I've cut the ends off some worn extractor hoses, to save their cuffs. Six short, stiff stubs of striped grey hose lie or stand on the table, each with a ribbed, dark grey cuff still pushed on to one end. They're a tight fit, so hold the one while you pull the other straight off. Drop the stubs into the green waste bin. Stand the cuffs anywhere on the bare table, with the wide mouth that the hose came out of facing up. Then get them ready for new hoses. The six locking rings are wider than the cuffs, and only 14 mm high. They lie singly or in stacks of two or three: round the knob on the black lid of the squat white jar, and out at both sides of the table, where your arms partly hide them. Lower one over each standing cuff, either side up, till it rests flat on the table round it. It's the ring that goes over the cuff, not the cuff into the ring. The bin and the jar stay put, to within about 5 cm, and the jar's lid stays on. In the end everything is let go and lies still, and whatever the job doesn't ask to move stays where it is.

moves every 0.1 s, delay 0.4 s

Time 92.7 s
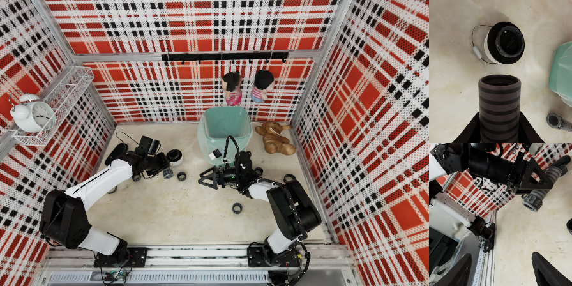C551 R480681348401508491499568573072 L439696373523584549585458531035

L536457491525515482490
L535457490525516482490
L533456490526517482490
L532455490526517482490
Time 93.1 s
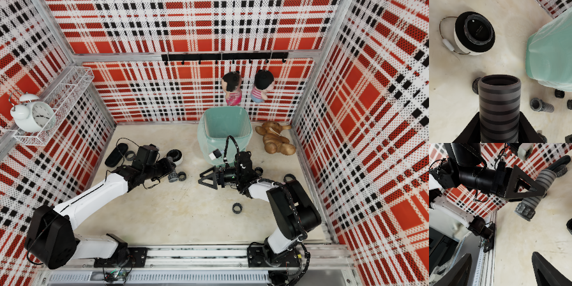C551 R480681348401508491499568573072 L447692368538572558582445515036

L531454490527517483490
L531453489527518483490
L529453489527518483490
L527453488527519483490
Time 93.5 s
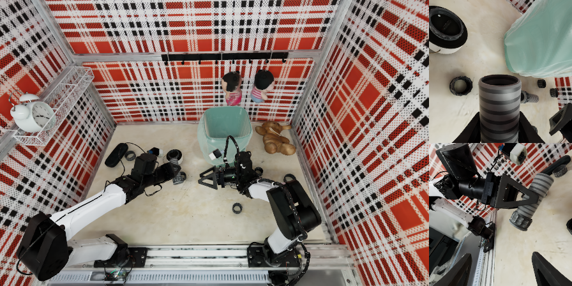C551 R480681348401508491499568573072 L455689364554556563575434495036

L526453488527519483490
L524454488526518484490
L520459489523516486490
L518462489522515488490
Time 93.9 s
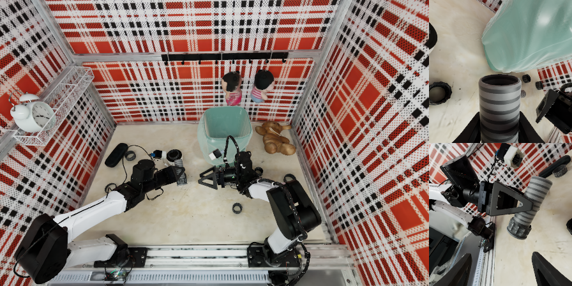C551 R480681348401508491499568573072 L460687362565543563568430478036

L516463488522515488490
L514464488521514489490
L512466488521514489490
L511465488521514489490
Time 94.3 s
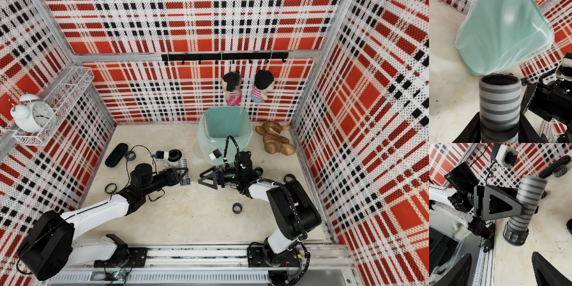C551 R480681348401508491499568573072 L465683360576527559556428460036

L509468489518511491490
L507469490515509493490
L505470490513507494490
L504473491511505495490
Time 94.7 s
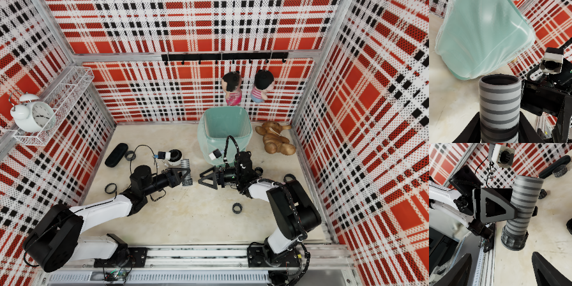C551 R480681348401508491499568573072 L468681359583516554548429448036

L503476492510505495490
L503477492509504495490
L503480493508504496490
L501485495506502497490
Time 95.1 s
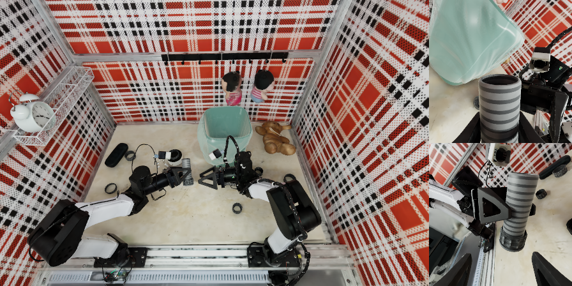C551 R480681348401508491499568573072 L469679359586510550543431441036

L501490496504502498490
L500494497
hold
hold
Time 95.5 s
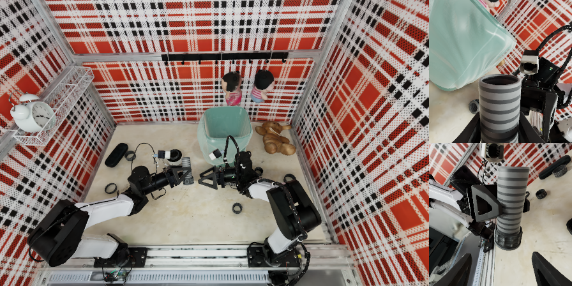C551 R480681348401508491499568573072 L470675357588504548538434435036

L500502501
L500503501
L500503501
L500503501
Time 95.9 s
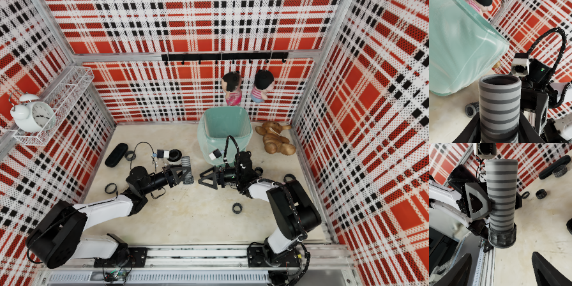C551 R480681348401508491499568573072 L470673357588501547536435433036

L500503501
L500502501
L500502501
L500502501
L500502501
L500502501
L500502501
L500502501
L500502501
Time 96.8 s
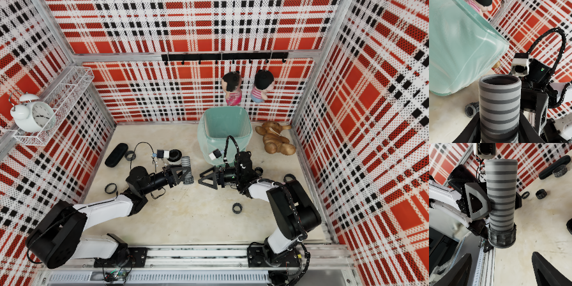C551 R480681348401508491499568573072 L470673357588502547537435433036

hold
hold
hold
hold
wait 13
